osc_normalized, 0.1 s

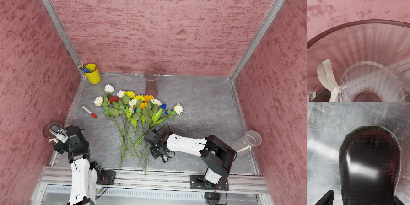R 152 -39 24, 11 6 -99, 47 -88 0, 71. L 168 500 146, 35 88 -33, 92 -38 -3, 92. Camera -131 -8 988, 54 2 -84, 5 -100 1

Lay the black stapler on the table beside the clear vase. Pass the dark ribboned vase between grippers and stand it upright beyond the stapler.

[0.000, 0.000, 0.000, 0.000, 0.000, 0.000, -0.52, 0.002, -0.004, 0.000, 0.000, 0.000, 0.000, -1.00]
